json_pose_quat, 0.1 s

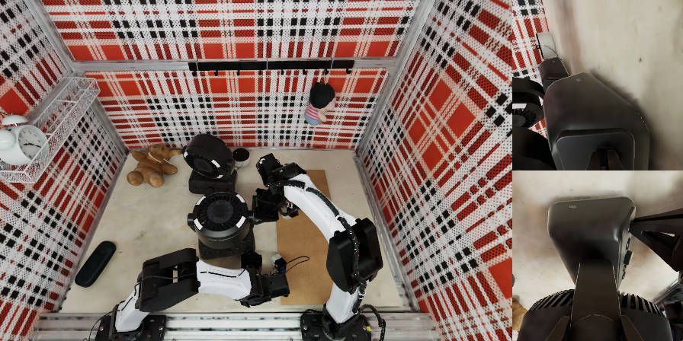R 291 -68 173, -3 45 -89, -100 -7 0, 35. L 230 -44 42, 89 14 -43, -43 4 -90, 3. Camera -109 -80 902, 63 1 -77, 0 -100 -1
{"right": {"position": [0.291, -0.068, 0.173], "rotation": [0.157, -0.713, 0.662, 0.170], "gripper": 0.035}, "left": {"position": [0.230, -0.044, 0.042], "rotation": [0.426, -0.610, 0.583, -0.326], "gripper": 0.003}}

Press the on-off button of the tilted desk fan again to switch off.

{"right": {"position": [0.290, -0.068, 0.173], "rotation": [0.156, -0.713, 0.662, 0.170], "gripper": 0.000}, "left": {"position": [0.222, -0.040, 0.044], "rotation": [0.427, -0.614, 0.585, -0.314], "gripper": 0.002}}
